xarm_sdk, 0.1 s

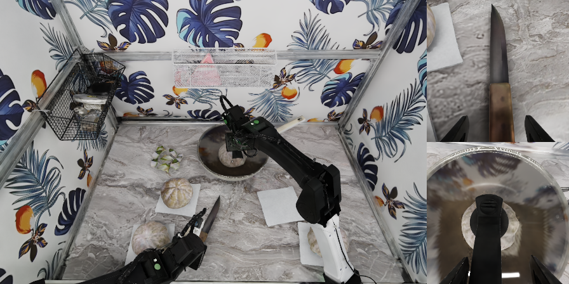R 495 -66 172, 56 -4 -82, 0 -100 5, 62. L 175 115 56, 60 -33 -73, -49 -87 -1, 57. Camera -99 67 864, 66 -4 -75, -7 -100 -1
right.set_servo_cartesian([494.6, -66.0, 171.9, 176.3, -34.3, 2.0])
right.set_gripper_position(567)
left.set_servo_cartesian([175.3, 114.7, 56.4, -179.1, -43.2, -30.0])
left.set_gripper_position(523)

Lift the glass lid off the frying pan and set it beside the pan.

right.set_servo_cartesian([511.1, -55.7, 181.3, 179.1, -39.2, -0.2])
right.set_gripper_position(563)
left.set_servo_cartesian([175.1, 112.9, 56.9, -179.4, -43.2, -30.1])
left.set_gripper_position(511)
